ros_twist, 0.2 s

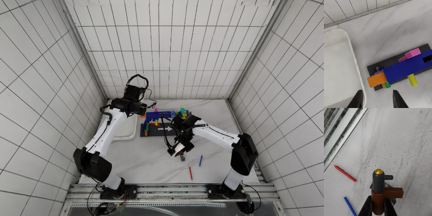R 184 -48 135, -26 18 -95, 77 63 -9, 14. L 392 183 285, 60 -16 -79, -31 -95 -3, 33. Camera -120 61 893, 65 0 -76, 0 -100 0

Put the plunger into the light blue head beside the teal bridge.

right_twist: {linear: {x: 0.050, y: 0.033, z: 0.059}, angular: {x: 0.20, y: 0.20, z: -0.65}}
right_gripper: {position: 0.000}
left_twist: {linear: {x: 0.002, y: -0.001, z: -0.002}, angular: {x: 0.00, y: 0.00, z: 0.00}}
left_gripper: {position: 0.033}
